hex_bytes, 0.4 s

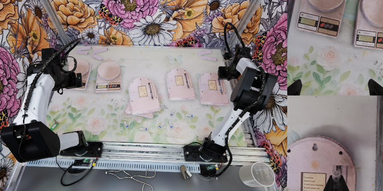R 458 765 585, 1 91 41, 100 2 -5, 9. L -356 648 448, -7 91 40, 99 0 16, 93. Camera 842, 0 86 51, 100 0 0

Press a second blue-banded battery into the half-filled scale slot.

7857F985880780F80AFFF800800800800800800000
